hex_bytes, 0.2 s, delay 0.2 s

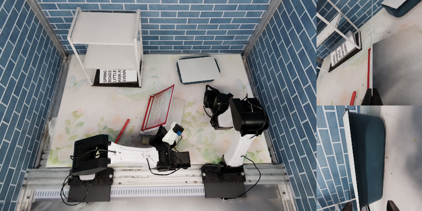R 288 897 568, -13 30 94, 3 95 -30, 40. L 30 808 306, -4 34 94, 79 58 -18, 2. Camera 963, 2 89 46, 100 -2 0

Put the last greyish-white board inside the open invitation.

7F57F28A48638077F3902800800800800800800FFF
